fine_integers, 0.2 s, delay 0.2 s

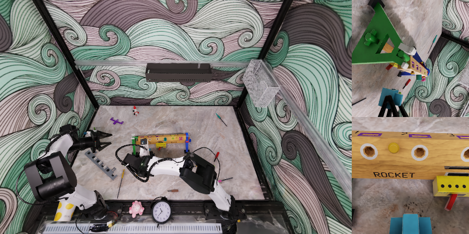R 282 101 97, 81 3 -58, 6 -100 4, 31. L 319 306 178, 47 -75 -46, 49 -21 85, 51. Camera -134 -53 896, 65 -1 -76, 0 -100 1
28186,10093,9662,27895,1184,14300,3064,31922,30596,17775,18580,8648,1543,5127

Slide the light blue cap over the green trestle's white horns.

30106,16342,11575,26692,754,17056,0,31943,31065,16811,18862,8873,1677,5174
